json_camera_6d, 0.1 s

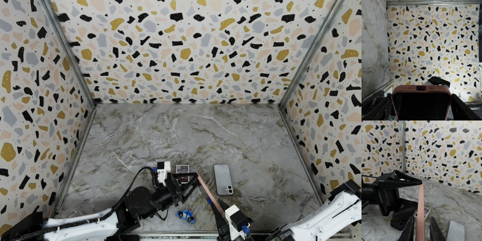R 107 247 586, -48 -66 58, 87 -41 26, 21. L 42 203 672, 88 -40 26, -4 -62 -78, 74. Camera 889, 1 -65 -76
{"right": {"position": [0.107, 0.247, 0.586], "rotation": [-0.067, -0.633, -0.771, 0.873, -0.412, 0.262], "gripper": 0.021}, "left": {"position": [0.042, 0.203, 0.672], "rotation": [-0.474, -0.677, 0.563, -0.044, -0.621, -0.783], "gripper": 0.074}}

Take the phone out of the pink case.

{"right": {"position": [0.110, 0.244, 0.584], "rotation": [-0.060, -0.622, -0.781, 0.881, -0.401, 0.252], "gripper": 0.018}, "left": {"position": [0.042, 0.203, 0.672], "rotation": [-0.475, -0.677, 0.563, -0.044, -0.620, -0.783], "gripper": 0.064}}
